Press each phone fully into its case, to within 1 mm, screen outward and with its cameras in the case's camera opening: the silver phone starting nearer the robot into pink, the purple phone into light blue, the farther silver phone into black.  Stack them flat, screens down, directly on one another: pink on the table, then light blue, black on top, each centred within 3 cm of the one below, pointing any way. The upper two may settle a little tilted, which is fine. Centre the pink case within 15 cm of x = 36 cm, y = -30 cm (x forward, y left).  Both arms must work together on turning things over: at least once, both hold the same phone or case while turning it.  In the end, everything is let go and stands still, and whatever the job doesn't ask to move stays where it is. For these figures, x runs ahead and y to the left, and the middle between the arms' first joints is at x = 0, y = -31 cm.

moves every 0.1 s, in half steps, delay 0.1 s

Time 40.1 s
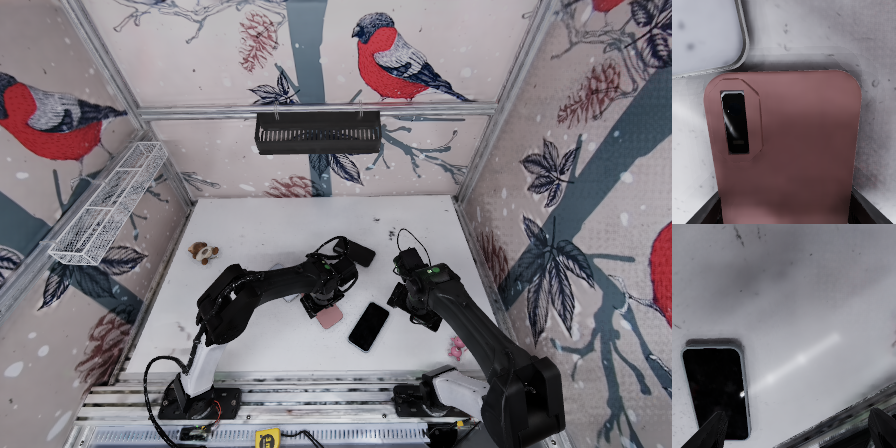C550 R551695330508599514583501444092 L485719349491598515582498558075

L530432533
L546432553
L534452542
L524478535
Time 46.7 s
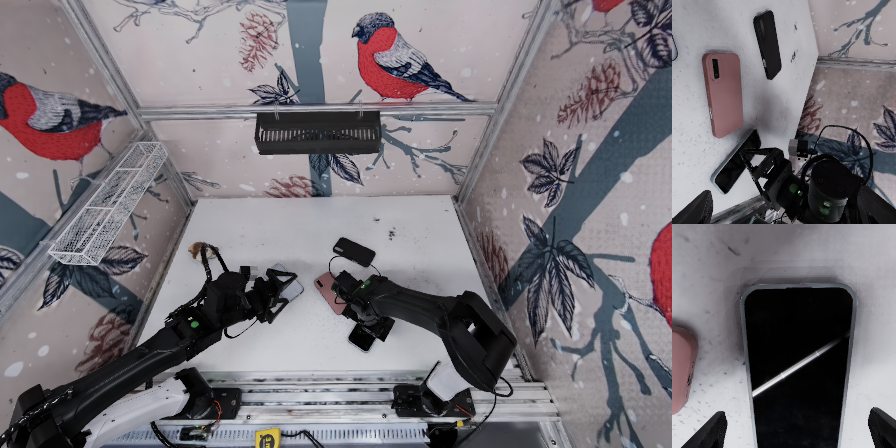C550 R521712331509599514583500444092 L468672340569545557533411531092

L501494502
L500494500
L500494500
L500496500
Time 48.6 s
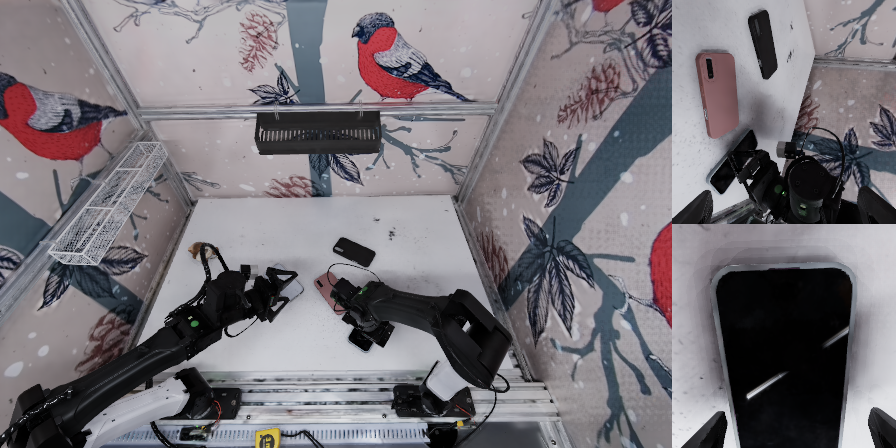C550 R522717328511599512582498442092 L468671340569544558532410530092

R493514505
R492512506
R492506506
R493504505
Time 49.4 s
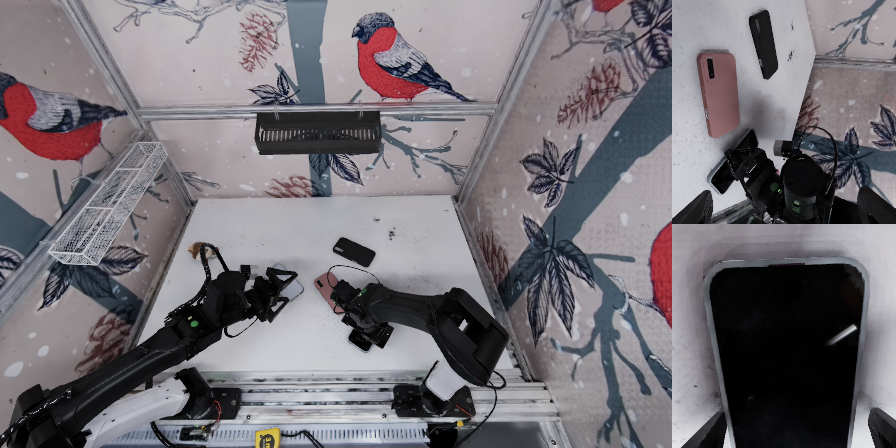C550 R521719328511599513582499442092 L468671340569544557532410530092

hold
hold
hold
hold
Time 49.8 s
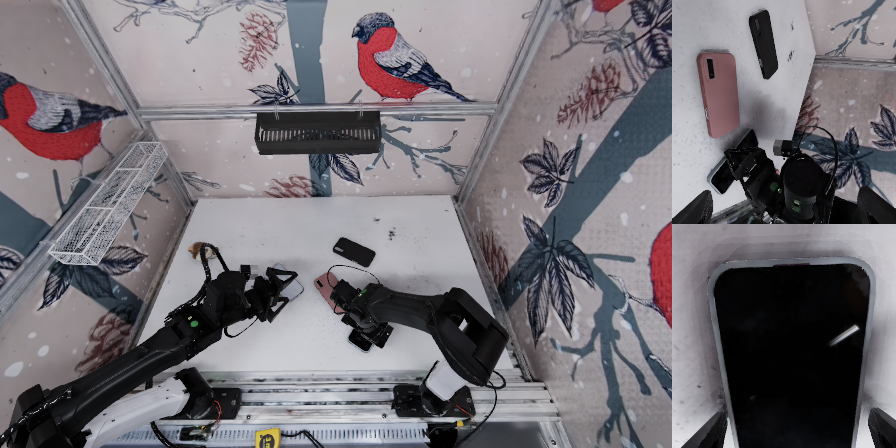C550 R521719328510599513582499442092 L468671340569544557532410530092

R500500500500500500494
R500500500500500500494
R500500500500500500488
R500500500500500500488
R500500500500500500488
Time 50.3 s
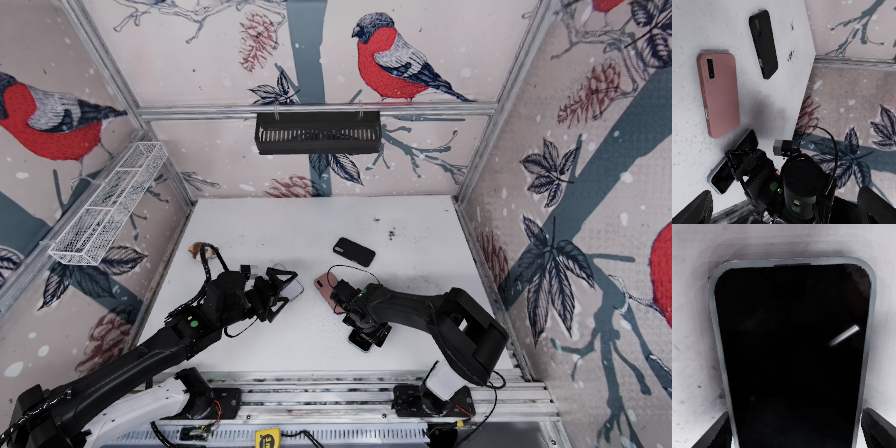C550 R521719328510599513582500442080 L468671340569544557532410530092

R500500500500500500488
R502500499500500500488
R502500499500500500488
R502500499500500500494
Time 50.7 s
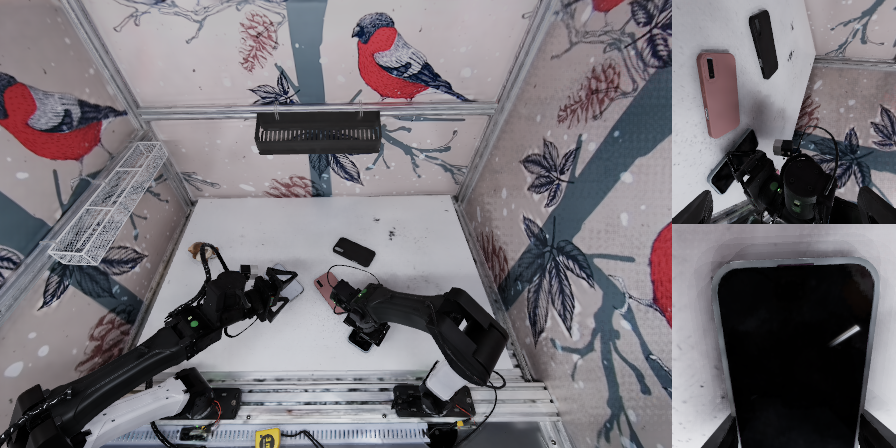C550 R520719329510599514582500442074 L468671340569544557532410530092

R502500499500500500494
R502500499500500500494
R502500499500500500504
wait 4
R502492499
R502482499
R499458498498498501500
R496434498
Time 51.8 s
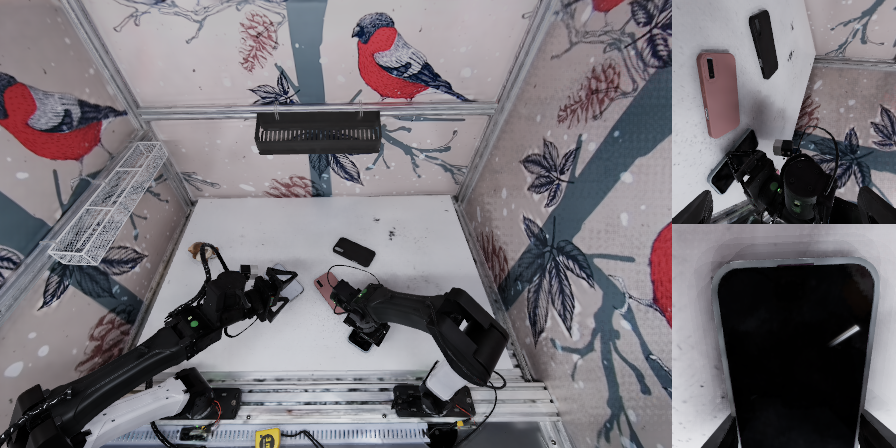C550 R521719328510599513582500442074 L468671340569544557532410530092

R480392499499492516500
R462364502499486527500
R451338493498476540500
R447328483496468547500
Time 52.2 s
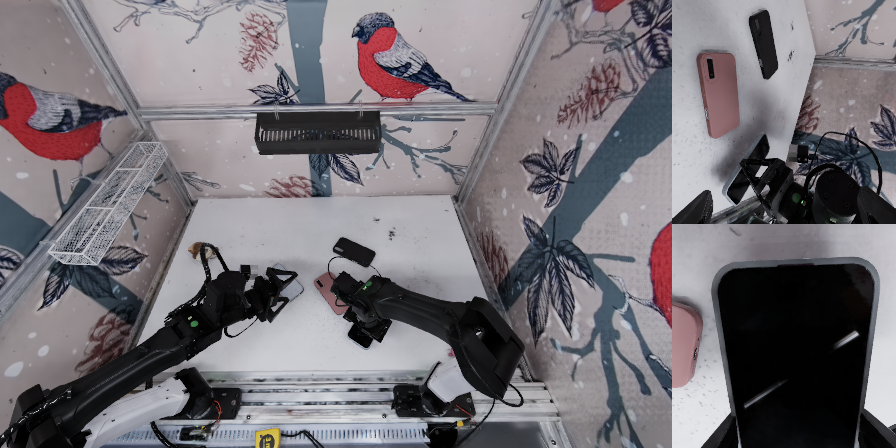C550 R519706328503599513583505445074 L468671340569544557532410530092

R446322472494460551500 L504482492506500491500
R443320471494456555500 L509464484515502483500
R442318469498452557500 L515432473528506463500
R440316466502450559500 L519410465538506447500
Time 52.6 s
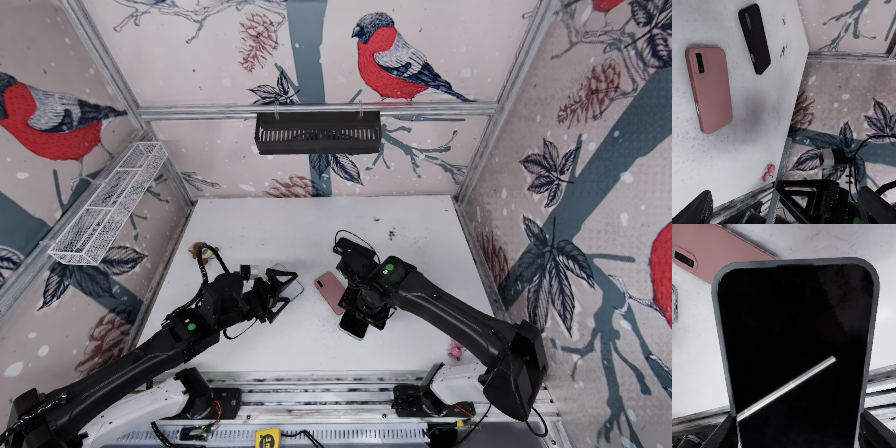C550 R511681325478597510588524458074 L469668338572538557529408525092

R437312466508446560500 L523388460543508432500
R437306466512446562500 L526366457546510422500
R436304467517444564500 L523352460546510415500
R434308468520444564500 L519344458544512409500
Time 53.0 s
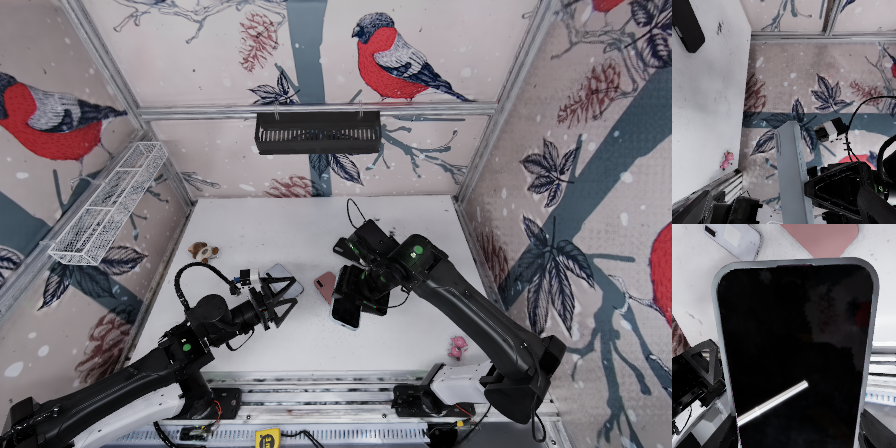C550 R503654322452588506585548479074 L473656330583506556503400505092

R434318468522444563500 L514342456540512407500
R437322468523444562500 L509346457536514407500
R449350472522452553500 L505354462530512416500
R459376475520460547500 L499360467525510424500
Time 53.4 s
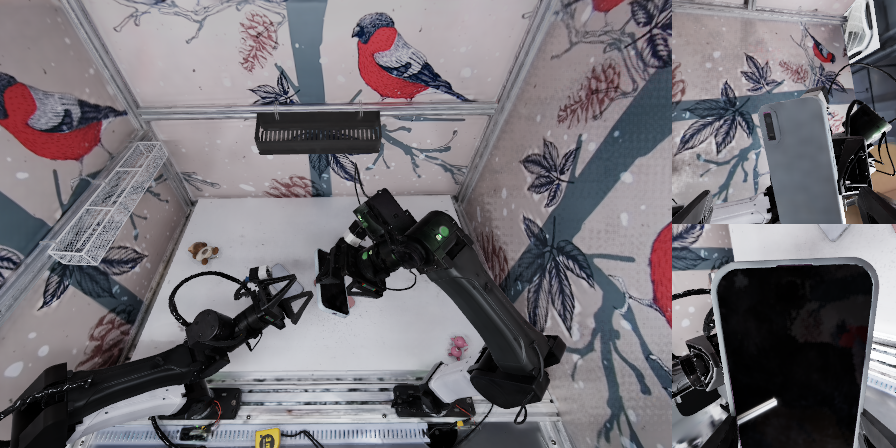C550 R495630319432573500573568501075 L481640324583468546469406490092

R474418479516472533500 L494372477519506440500
R483442485511480526500 L494388487516504453500
R486452490510486522500 L487426495507502468500
R487454495510488522500 L489464498502502482500
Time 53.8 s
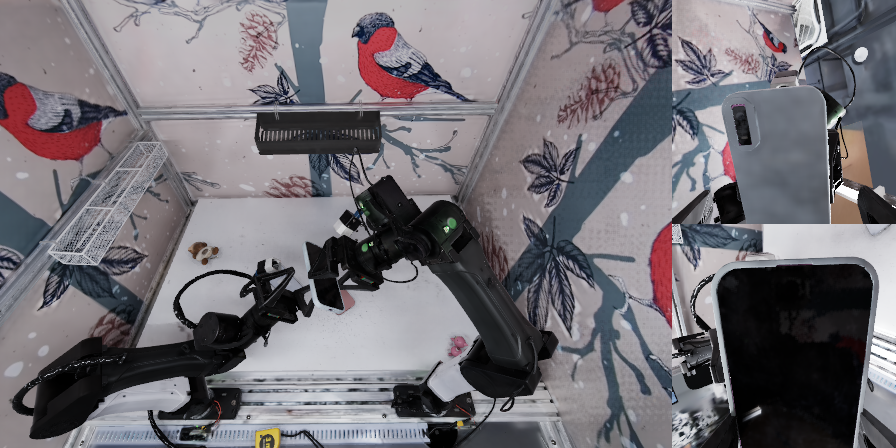C550 R492623317426567494567574509075 L484625322574445539447417483092

R486454497512490521500 L492484498499502488500
R484452499512490521500 L494490499499502491500
R487456499511492519500 L496492501500502493500
R488468501509494516500 L497494499498502494500
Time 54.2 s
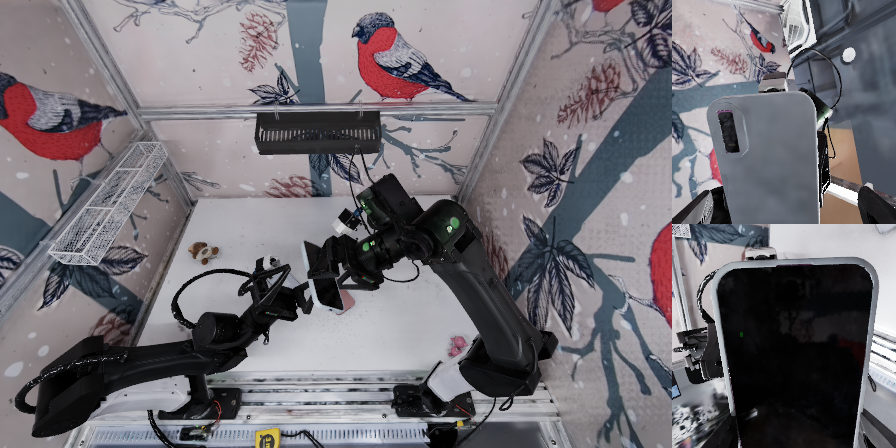C550 R492620316424565493564576512075 L483622321571441539443419482092

R492482503507496510500 L498494501
R495490503505498507500 L498496501
R497496502
hold
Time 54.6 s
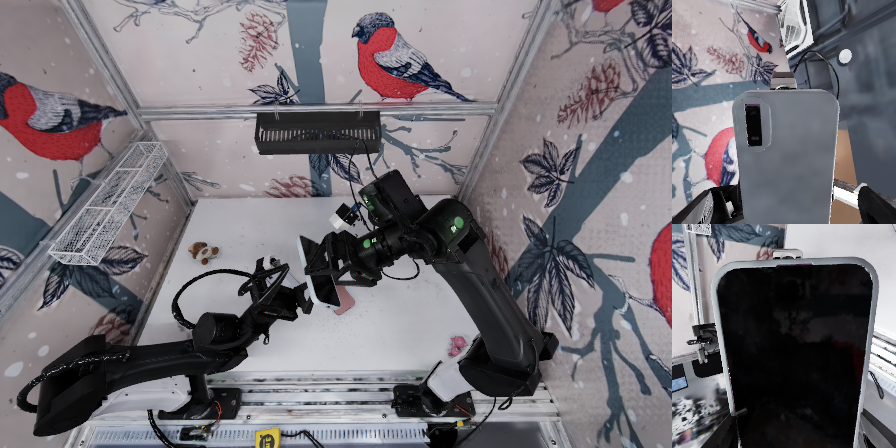C550 R490617316421560493559579516075 L483622321570440538442421483092

hold
R503504498
R503504498
R503502498
